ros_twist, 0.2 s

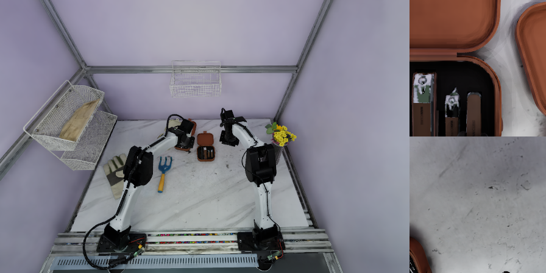R 481 -199 78, 26 0 -97, -26 -96 -6, 23. L 519 40 31, 45 -10 -88, -23 -97 -1, 11. Camera -119 -56 883, 63 -1 -78, -1 -100 0

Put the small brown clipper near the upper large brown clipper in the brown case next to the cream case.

right_twist: {linear: {x: 0.000, y: 0.000, z: 0.000}, angular: {x: 0.00, y: 0.00, z: 0.00}}
right_gripper: {position: 0.023}
left_twist: {linear: {x: -0.001, y: 0.000, z: -0.002}, angular: {x: 0.00, y: 0.00, z: 0.00}}
left_gripper: {position: 0.000}
